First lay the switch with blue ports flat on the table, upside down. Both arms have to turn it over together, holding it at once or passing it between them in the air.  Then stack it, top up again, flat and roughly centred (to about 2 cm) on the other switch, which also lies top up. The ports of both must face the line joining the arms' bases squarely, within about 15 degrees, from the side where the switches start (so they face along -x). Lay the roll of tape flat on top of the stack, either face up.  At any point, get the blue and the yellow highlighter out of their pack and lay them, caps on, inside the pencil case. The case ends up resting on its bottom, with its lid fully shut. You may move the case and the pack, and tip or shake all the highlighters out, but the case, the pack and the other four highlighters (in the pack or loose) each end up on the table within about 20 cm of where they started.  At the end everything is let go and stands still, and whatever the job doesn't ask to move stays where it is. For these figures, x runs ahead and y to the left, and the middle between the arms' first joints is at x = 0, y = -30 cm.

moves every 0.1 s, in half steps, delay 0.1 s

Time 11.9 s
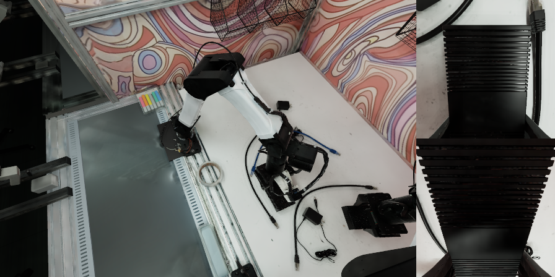C561 R618660266497600499502499400067 L558673296513594470408500460066

L502516494
L502514494
L502514494
L502514494
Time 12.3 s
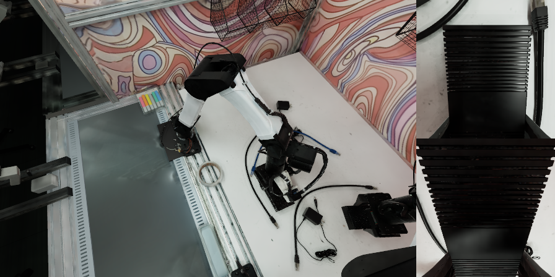C561 R618660266497600499502499400067 L557674296513595470408500460066

L502510494500500500519
L503504493498500499519
L502502494500500500515
hold
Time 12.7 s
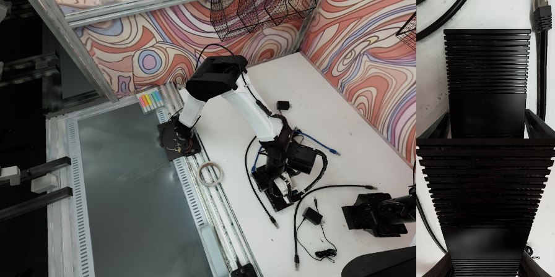C561 R618660266497600499502499400067 L558675295513594470408500461084

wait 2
L497502503
L494502504501500503500
R504500506503500497490 L486492509504500506500
R509500514506498496490 L480482513504500510500
R510488539524492488490 L479450515505500509505
R510476560542484480490 L483422515502500505505
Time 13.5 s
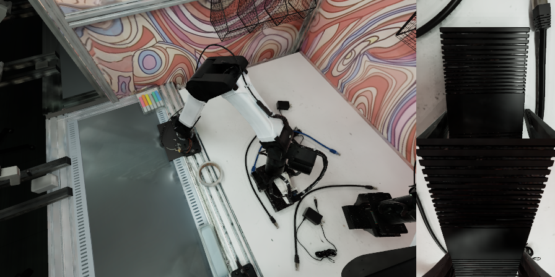C561 R618660268498600501503501400067 L556674296510595472408498461087

R486448583570470465490 L499408504496500499500
R466412596592456453490 L508406497490500492500
R449382607606444439490 L516418493477494487500
R450366620613436429490 L516428491463490485500
